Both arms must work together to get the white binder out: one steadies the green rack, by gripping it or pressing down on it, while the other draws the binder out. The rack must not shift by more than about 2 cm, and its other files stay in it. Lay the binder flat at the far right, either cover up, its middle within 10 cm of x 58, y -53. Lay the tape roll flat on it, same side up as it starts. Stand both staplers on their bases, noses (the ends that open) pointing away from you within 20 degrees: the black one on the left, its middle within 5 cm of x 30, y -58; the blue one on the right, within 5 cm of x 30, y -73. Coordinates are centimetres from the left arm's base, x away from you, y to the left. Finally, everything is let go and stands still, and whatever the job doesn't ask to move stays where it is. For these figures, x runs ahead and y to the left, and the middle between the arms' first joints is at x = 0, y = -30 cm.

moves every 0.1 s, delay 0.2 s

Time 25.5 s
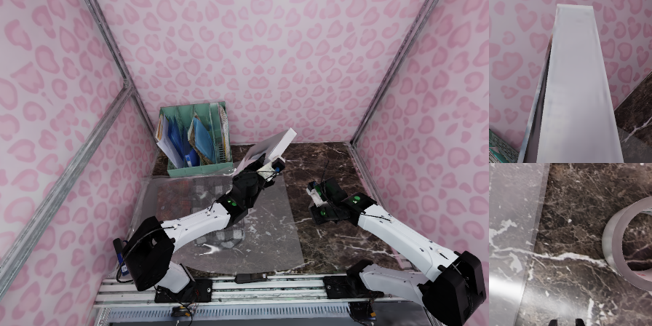C550 R568692342488592536595500532015 L522642374543502590572559464039

R513531529501505501509
R508530528502503502509
R501529522502501502505
R498529517
R496529514501498502500
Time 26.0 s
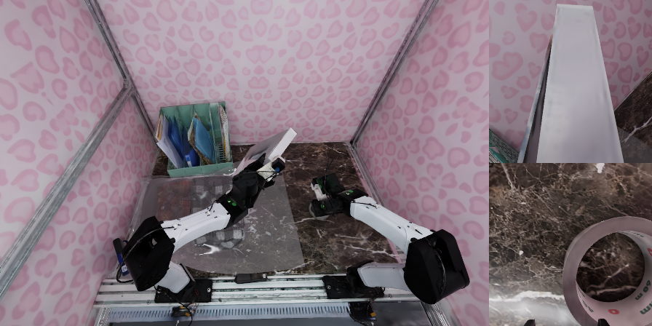C550 R575702353494593537598498520038 L522642374543502590572559464039

R496529513501498502500
R497524510501498502491
R498518506501498503491
R499511503501499503465
R500508500501499502469
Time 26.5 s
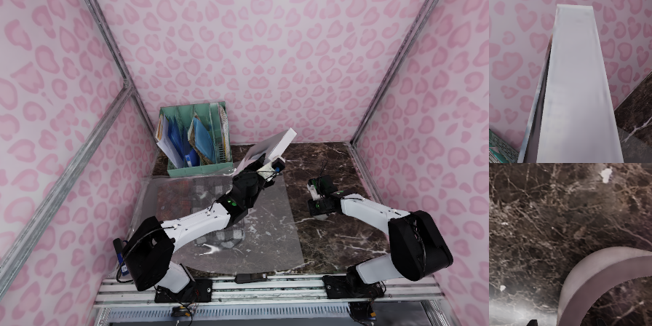C550 R574712358494593537598498520033 L522642374543502590572559464039

R501508497499499502486
R501508497499499501487
R501508497499499501487
R501499497
R501490496
R502470492
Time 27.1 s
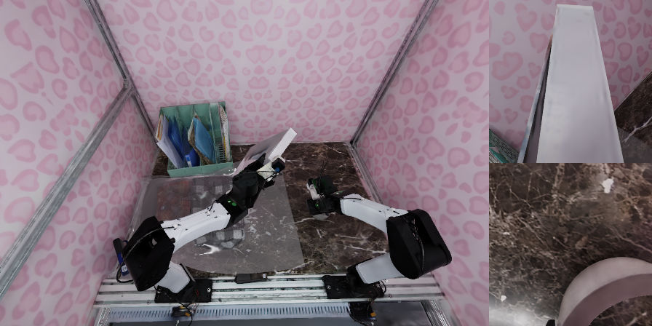C550 R574712360493592539598499520014 L522642374543502590572559464039

R502451488
R501434484
R501428480
R502453479
R502478481496499499490
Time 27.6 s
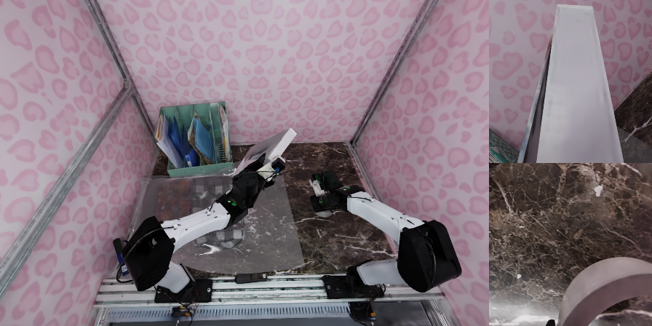C550 R574699358492591540598499520014 L522642374543502590572559464039

R502495486495500499490
R501497492
R499494497
R498493499
R498493500
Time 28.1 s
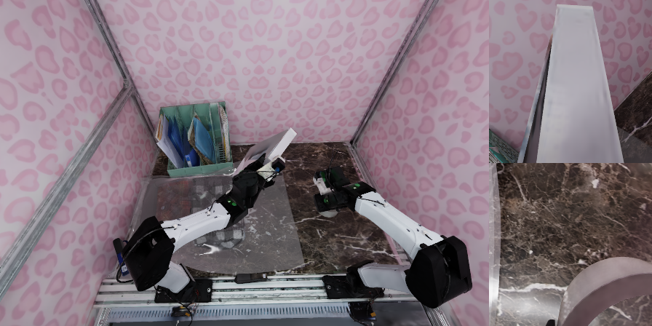C550 R575692353492592537598499521014 L522642374543502590572559464039

R498493502
R498495501
R499496501
R499497500
R500498501
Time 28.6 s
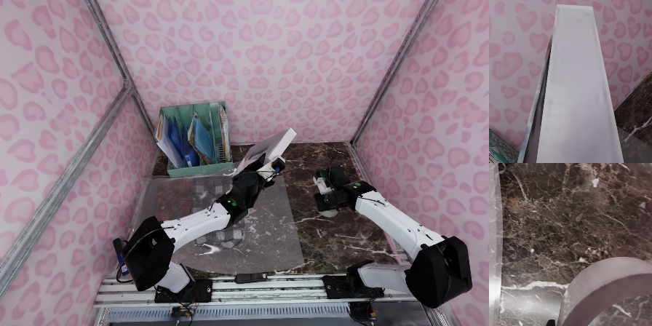C550 R575691353492593537598500521014 L522642374543502590572559464039

R500498501
hold
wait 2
R507499495 L507506503502503504490
R514499490 L515512507504506508490
R524500482 L525519512506511512490
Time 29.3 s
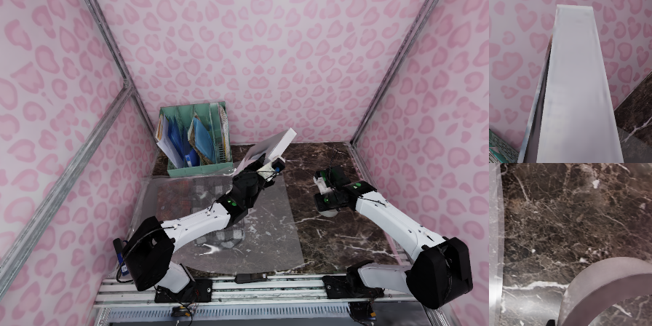C550 R575690353492592538598500521014 L522642374543502590572559464039

R532507475 L532522514508515515490
R533513471496498498490 L534517516511517516490
R530514470495497498490 L535508516514518515490
R520513477495496498490 L537502515516519515490
R512513482495496498490 L537501514517519515490
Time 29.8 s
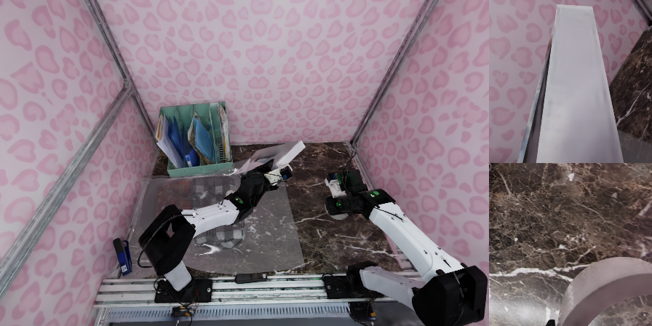C550 R584687347492590543598500518014 L531657379554510584555571456039

R504514488495496499490 L537504514517520515490
R502514491495497499490 L537507514516520516490
R502513493495498499490 L536510515516520517490
R502512494496498499490 L536511514515520518490
R502512494496499500490 L535515513514520519490
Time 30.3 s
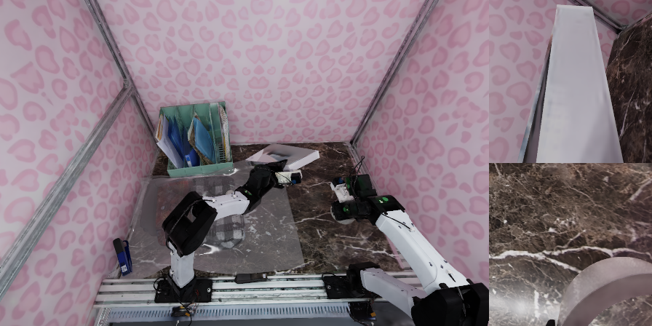C550 R587687344492591542598500520014 L545665385570512571529585457039

R502512494496499500490 L535519513513520519490
R502510495496499500490 L534524513512520520490
R500506497 L533527513512520521490
R500503499 L532529513511519521490
R500503499 L532529512511519521490
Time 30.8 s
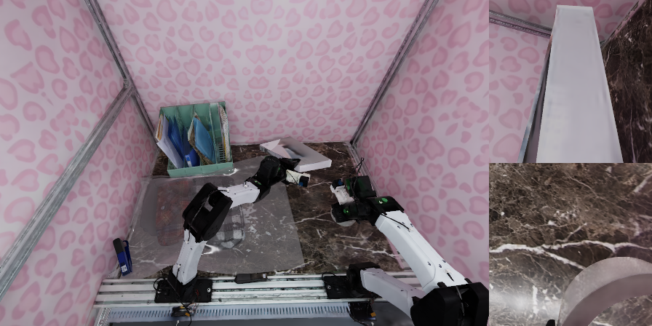C550 R588689342492592539598500521014 L560672391581518555502594467039

R500502499 L531530512510519520490
L530532511510519520490
L525536508508517519490
L520540505506515517490
L511543499502511513490
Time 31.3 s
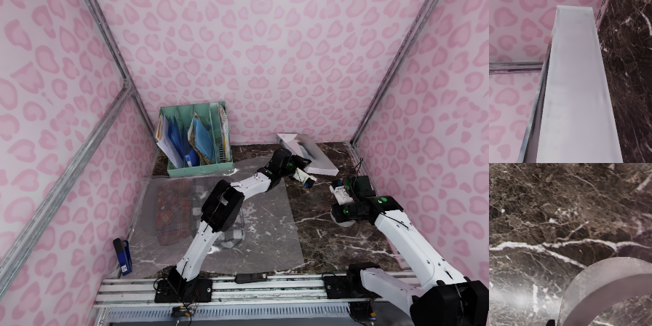C550 R588690342491592538598500522014 L573682398586529541476595482039

L505543496500508510490
L501537494500505506490
L502527495501504503490
L502520496501504501508
L502517498501503500500
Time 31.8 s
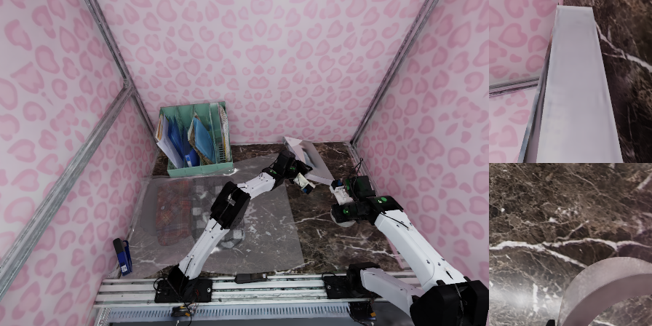C550 R588690342491592538598500522014 L576697399585540534462591487039

L502515498500503502514
L502514497499503504508
L501514496497502506512
L500515496495502508506
L498520496493501510513
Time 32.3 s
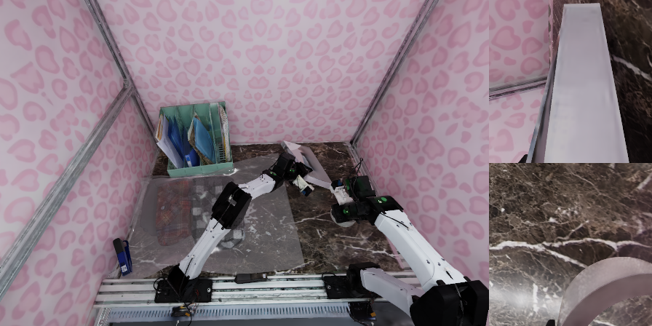C550 R588690342491592538598500522014 L577700399585541534460591490050

L497526496491500512509
L495531494490500513514
L495534493489500513509
R497501510 L489534489489500512509
R494501520 L485531486490500511500
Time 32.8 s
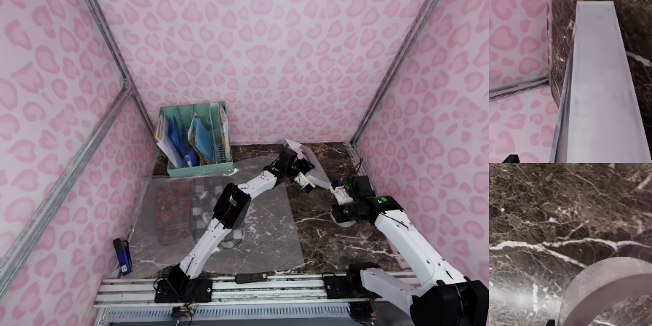C550 R588690342491592538598500522014 L577698401583545534456589490069

R490500534 L478529483491500510500
R487494547505501500490 L473521481492500508500
R484489554508501501490 L472501483496500504500
R484489555508501501490 L473476487
R485491553507501500490 L470473489
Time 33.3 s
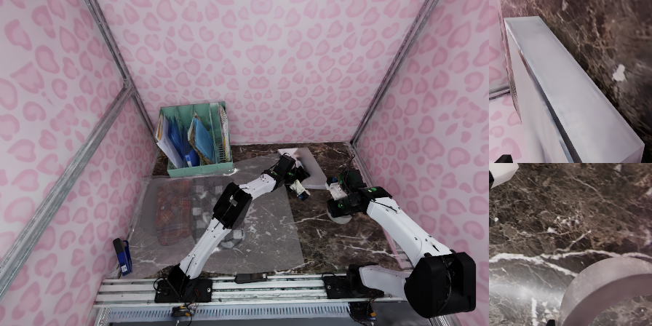C550 R586694349492594532598502521014 L572711396577557529446582482076

R485491553507501500490 L468470488
R484492553506500500490 L467469485497501501500
R485492552506501500490 L469468482496502502500
R485492552506501499490 L469468479495502502500
R484493551506501499490 L467471477493502502500
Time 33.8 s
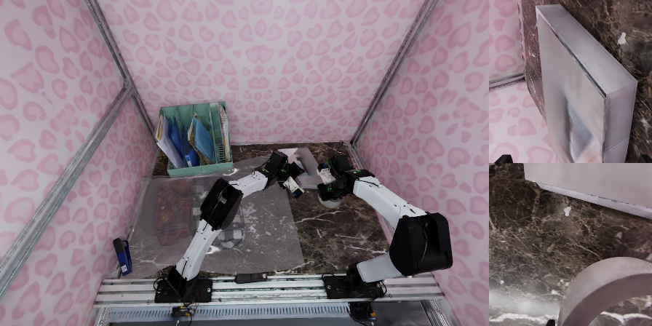C550 R581695367491594533598502521014 L562698394577554533448584485076

R484493550505500499490 L466478475491501503500
R485494550505500499490 L462484474488498503500
R485495549504501499490 L459488472486495504500
R485496547504501499490 L459491471483493503500
R485497545 L457494471480489502500
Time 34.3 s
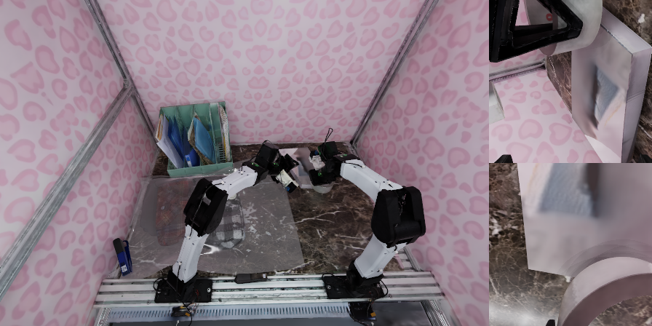C550 R577695386491593535598502520014 L552681391578551536450586486076

R485497543 L455497472478485502500
R485498542 L452505471475481502500
R485498541 L451509472474478502500
R489498527 L463514477478483503500
R491499522 L465515479478483503500
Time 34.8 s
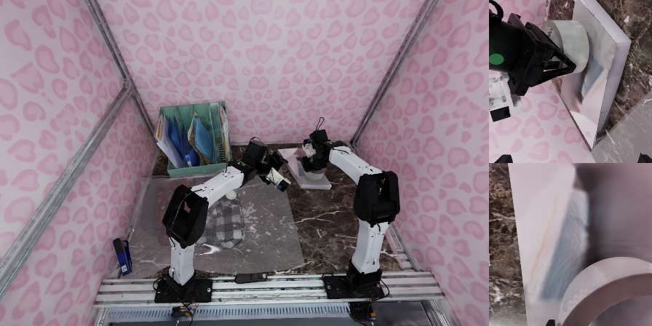C550 R572696405491592538598502520014 L538672384574554540455584468076

R492499519 L466517480479483503500
R491498522 L464519478478483503500
R492499516 L466516479480485502500
R494500507 L470514481482487502500
R495499503 L474516482484489503500
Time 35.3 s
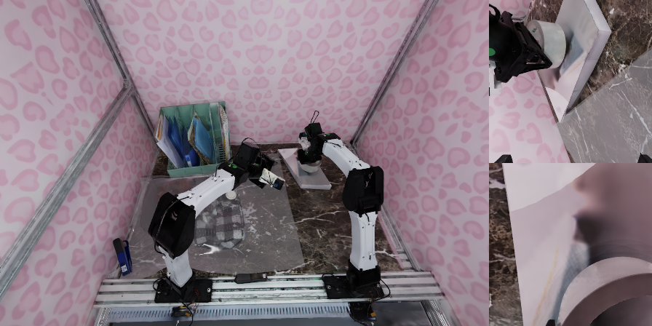C550 R570696416491592538598502520014 L528671380567560544464578449076

R495498504 L477518482484490503500
R495497505 L478518482485491503500
R495498505 L479518483486492503500
R496498504 L481517484487493504500
R496498504 L482516484487494504500
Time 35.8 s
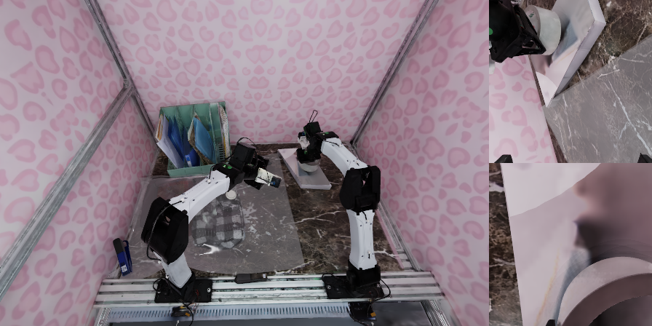C550 R570697416491593537598502520014 L523670378563562546471574439076

R496498504 L482516484487494503500
R496497504 L483516485488495503500
R496498503 L485514486490496503500
R498499501 L487515486490497503500
L488517486490497504500
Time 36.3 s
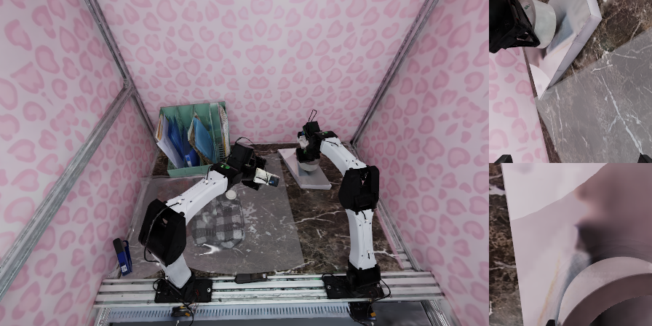C550 R569697417491592537598501520014 L520670378561564546474572435076

L488517486491497504500
L488517486491497504500
L490515488492498503500
L493510492494499502500
L496506495496499502500
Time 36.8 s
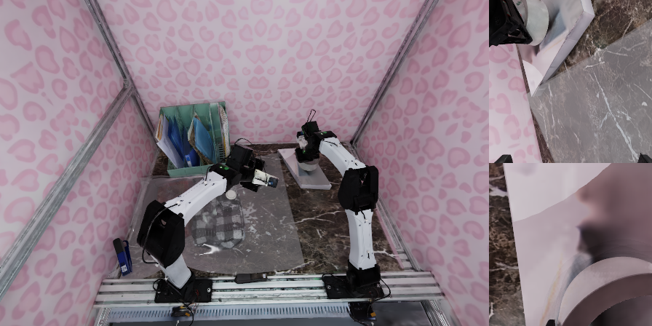C550 R569696417492592538598500520014 L519671376559566545474569433076

L498504496
L500501498
hold
hold
L502498500
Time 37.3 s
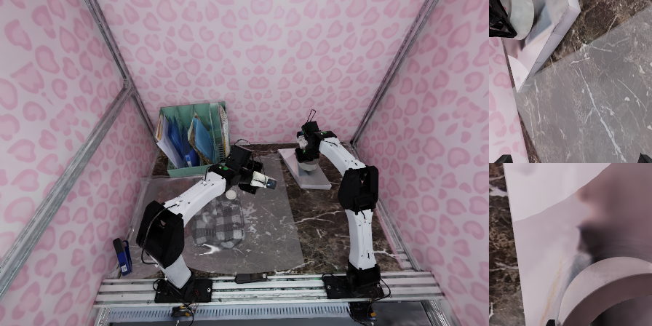C550 R569696417492592538598500520014 L516674374557571542473564428076

L502498500
L502498500
L501498501
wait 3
R497509503 L491499497500496498500
R495519505 L482500494499492497500
R494527505 L470501488497487496500
R494533503 L462501488496482495500
R495528500 L458502489495479495500
R495519500 L458504489495478494500
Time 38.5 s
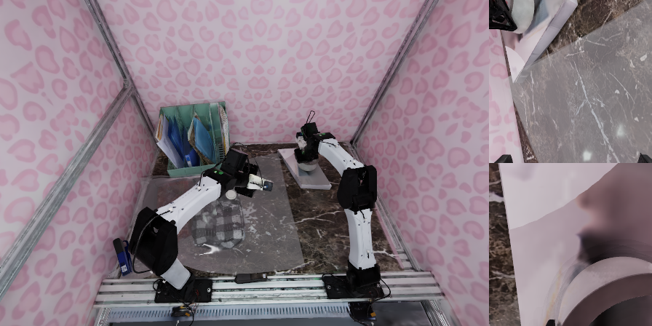C550 R568700419492592539598500519014 L511674371555570545480564426076

R496513500499499500514 L458505489494477494495
R498513497498499500509 L458506488494477494495
R498513497498499500525 L458506488493477494500
R498513495497499500515 L457508487492477494500
R499513493496499499509 L456510486491476494500
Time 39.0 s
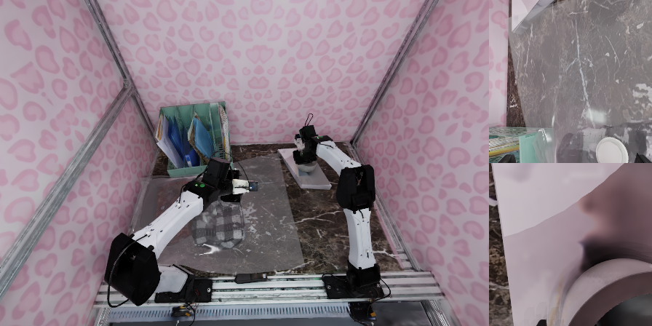C550 R567703420492591540598500519024 L496673366547569555502561421072

R498513493496499500500 L456512484491476495500
R499502493496499500500 L456513482490476495500
R499489494497499500500 L456513482490476495500
R498470495 L456513482490476495495
R497456496 L456514481490477494495
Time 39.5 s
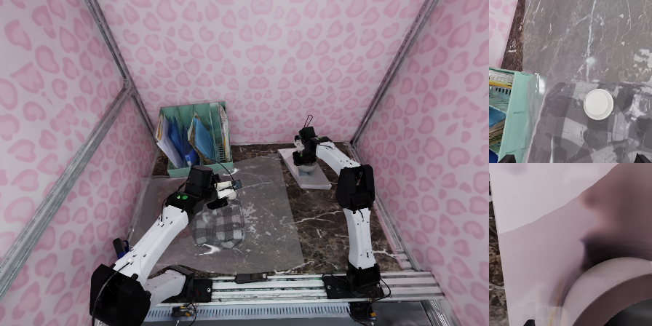C550 R568705420493592539598500519038 L477673360534569563533554423072

R494455487499496499500 L457515480489477494500
R490463474497493498500 L457515479489477494500
R487478458495489497500 L459515478489478494500
R484478452497487497500 L459516477489478494500
R483474450500486498500 L460517476489478494500
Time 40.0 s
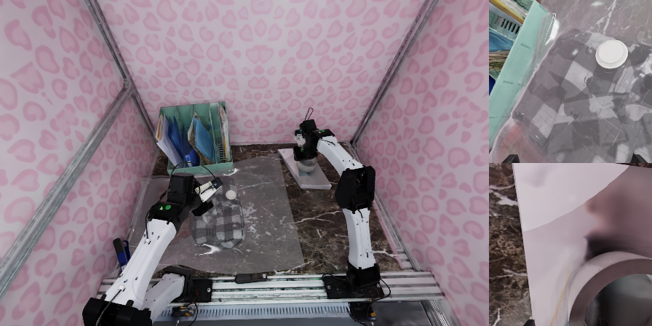C550 R566696418492593537598499522038 L459673354519572566559545433067

R482472456503485500500 L462517475489479494500
R481475460504485501505 L464518474489480493495
R481480462504485501505 L465518473490481493495
R480482462504484501500 L467518472490481492500
R479482461503484501500 L469518472490482492500
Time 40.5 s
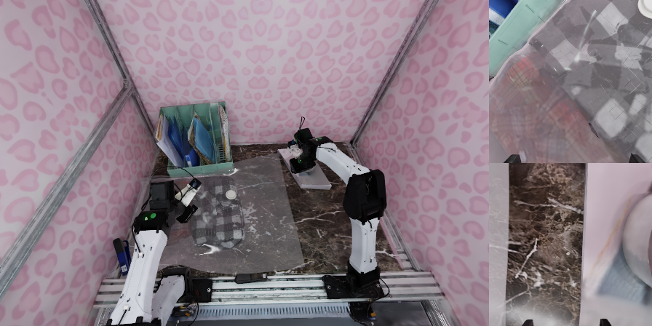C550 R559695398491595529592497538041 L441675347503576565580537452064

R479481461504484501500 L471518472490482491500
R479481461503484501500 L472519471491483491500
R480483460503484501500 L474519470491483490500
R481484460502484501500 L475519470491483490500
R482486458502484501500 L476519470492484490500
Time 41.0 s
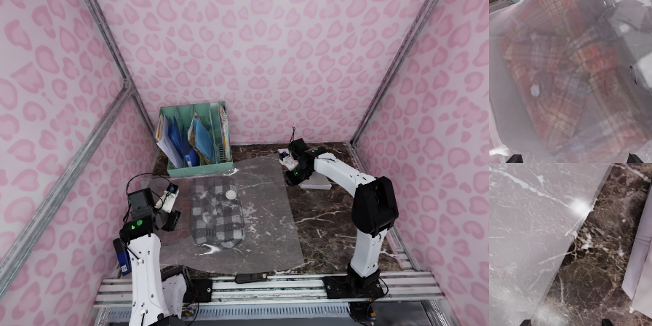C550 R551695382488596525583496555043 L425678337490581557593528476063

R482486458502484501500 L477519470492485491500
R482486458501484501505 L478520469492485491500
R481486458501484501505 L480521470492486490500
R482488458501485501500 L480522469493486490500
R484489455500485500500 L480522469493485489500
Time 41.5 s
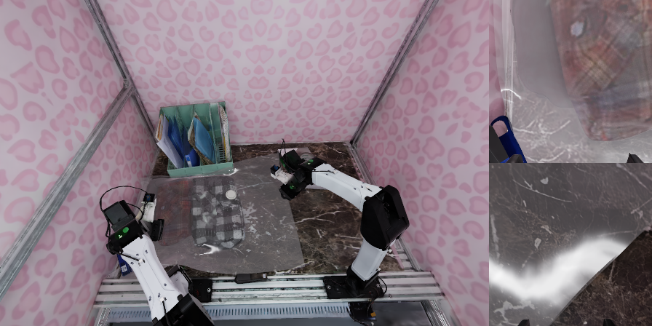C550 R543695366485597521570495571046 L411682325479585548598522504063

R485490456500485500500 L480521470493485490500
R485489456500485500500 L480520471494485490500
R487491455499485499500 L479520471494485491500
R488491455499485499500 L477518470494484491500
R489492455499486499505 L477516471495485493500
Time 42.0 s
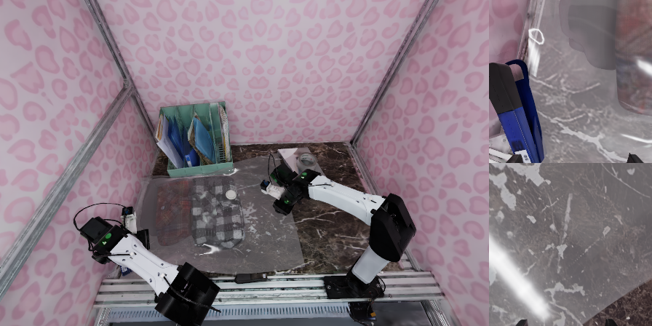C550 R534695350483597517555495584047 L400688313477591534595513529063

R489492455499486498505 L475514472495486494500
R489492455499486498500 L480508480496490497500
R490492456499487498500 L485505487497495498500
R492493456499487498500 L491501494
R492492456499488498500 L494500497
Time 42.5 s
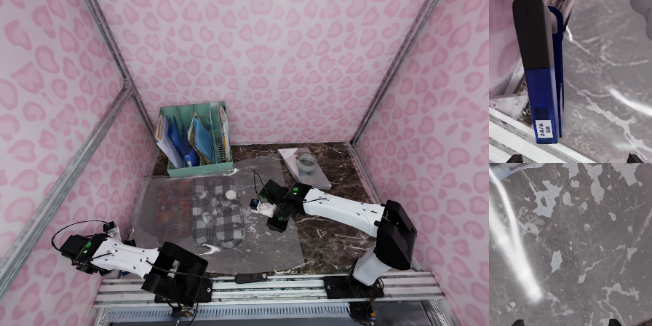C550 R526696333483598511536496593052 L392694302479595524587507548063

R492492457499488498500 L496501499
R492492458498489498505 L497501499
R491493458498489498505 L498501499
R490493459498489498500 L498501499
R488494459499489498500 L499501499
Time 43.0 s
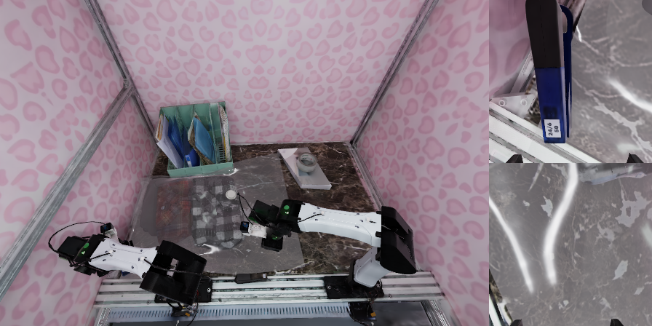C550 R519696315484599505516497599055 L390694302478595523587508549063

R487495463499490498500
R489495468499492498500
R491494474499494498500
R493493479499495498500
R495493483499496499500
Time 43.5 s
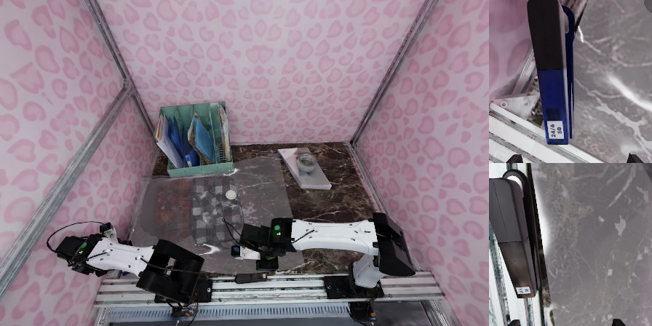C550 R513697300486599502500498600056 L390694302479595523587508548063

R497493486499497499500
R498493488499498499500
R498493489499498499500
R498493489
R498493490499498499500
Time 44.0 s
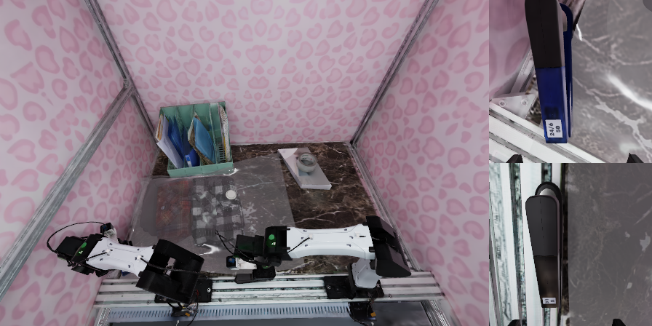C550 R510697294487599500494499600056 L390694301480595523587507548063

R498492490499498499500
R498492492
R500492494
R502493496
R502493498
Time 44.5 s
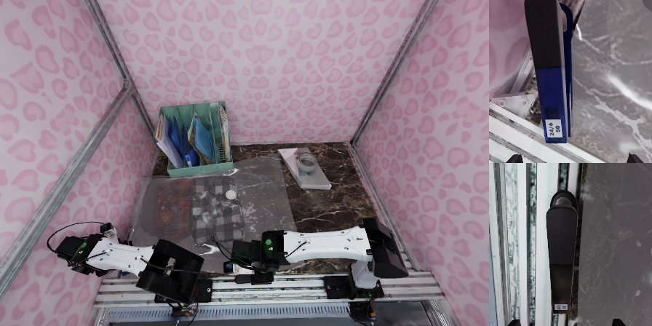C550 R509698291487599500491499600056 L390694301480595523587507548063

R502493498
R501493498
R501495498
R501497498
R501498499
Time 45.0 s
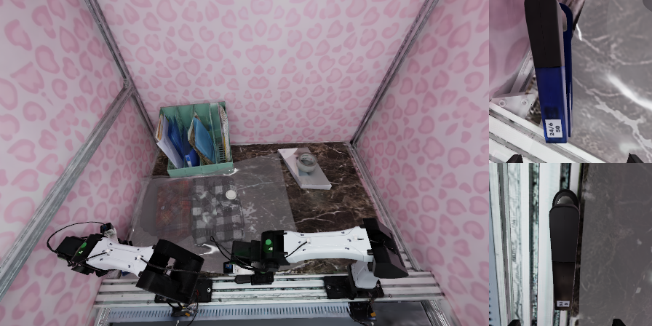C550 R509696290488599500491499600056 L390694301480595523587507548063

hold
hold
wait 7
R496508500500501501495 L496509498499499501500
R492516499500502501495 L491518495
R491528498500502500492 L487531493498497502500
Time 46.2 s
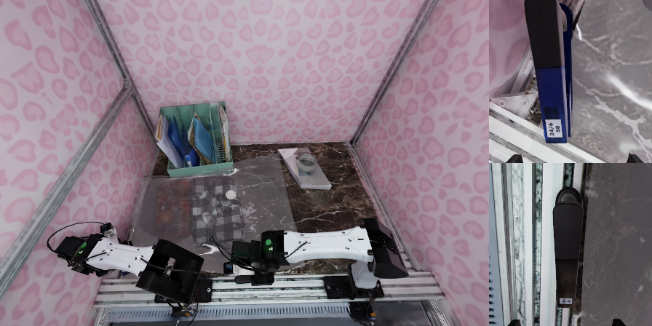C550 R509696290488599499491500600055 L390694301479595523587507548063

R492541498500502499494 L485542492498497502500
R496546498500502497500 L486538495498498503500
R498545498500502497500 L485532498499499504500
R497539499 L486527501500500505500
R497536499 L490527502500500504500
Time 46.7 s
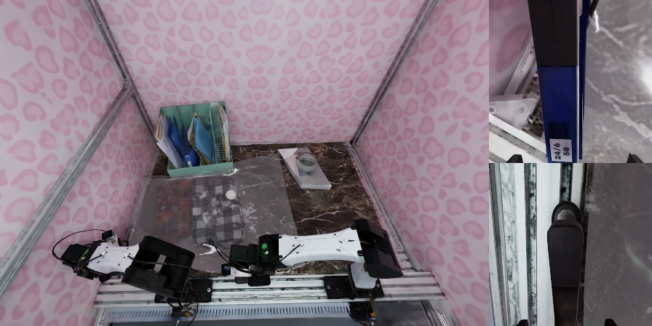C550 R506703290486599499493500600046 L387705299480596520586507551063

R499536499 L493529502500500503500
R501529499 L494523502
R502522499 L496517502
R503516499500500497460 L497509502500501503460
R505515499500500496460 L499506502500501502460
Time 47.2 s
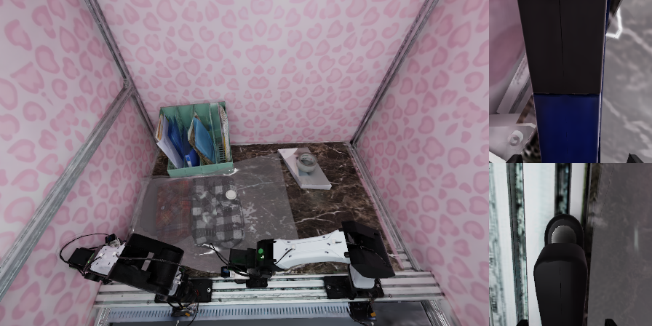C550 R505712290485599499494500600046 L384715300478596520585509551063

R506516499500500496473 L502506501500501501460
R506515499500500496479 L503506501500501500468
R506515499500500496479 L503506501500500500468
R506514499500500496479 L504505501500500500468
R507502500500500496490 L503505501
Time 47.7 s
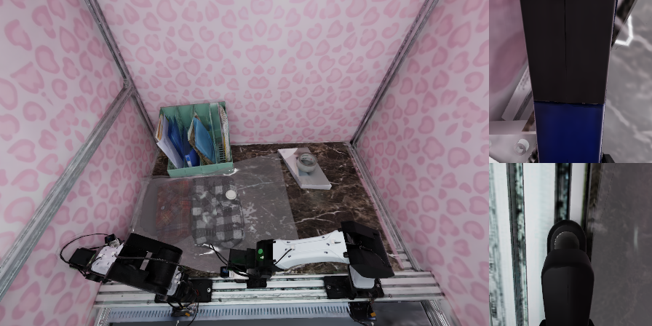C550 R504712290485599499494500600021 L382716300476595520585511551033

R509489500500500497490 L503505500
R511475503500502497490 L504496500
R513462506500505497490 L505486499
R516455515500512499490 L506472498
R515449524501519503490 L506459498
